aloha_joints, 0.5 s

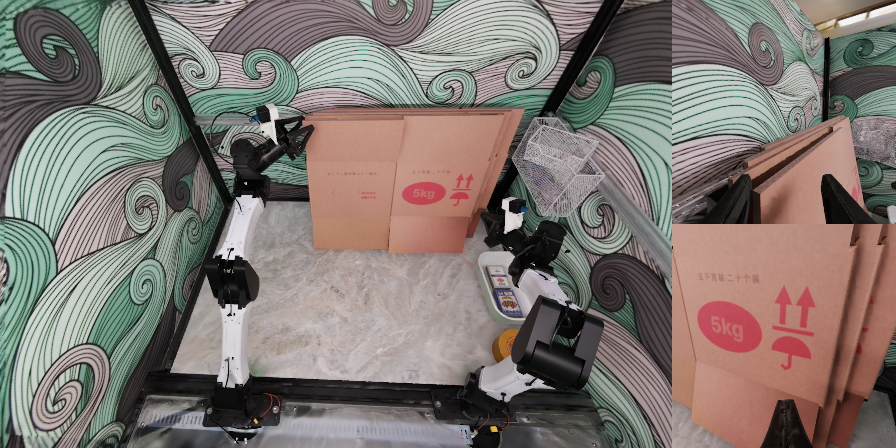R joints -29 91 55 26 -49 -6, 443 -403 258, 93 35 -10, 35 -94 -2, 0. L joints -5 140 148 25 49 -27, 592 113 486, 46 -81 37, -87 -50 0, 50. Camera -110 38 911, 64 0 -77, -2 -100 -2
[-0.096, 2.440, 2.580, 0.440, 0.854, -0.464, 0.55, -0.508, 1.582, 0.951, 0.454, -0.858, -0.106, 0.00]

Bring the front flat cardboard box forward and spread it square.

[-0.105, 2.505, 2.660, 0.390, 0.838, -0.449, 0.55, -0.497, 1.574, 0.945, 0.527, -0.874, -0.073, 0.00]
